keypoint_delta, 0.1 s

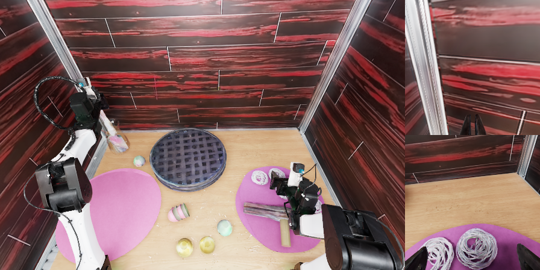R 325 697 446, 3 26 96, 99 9 -6, 94. L -477 453 723, -23 -7 97, 97 0 23, 6. Camera 796, -2 71 70, 100 3 0

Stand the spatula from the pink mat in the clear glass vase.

R500500500 L498530507494510499506509502
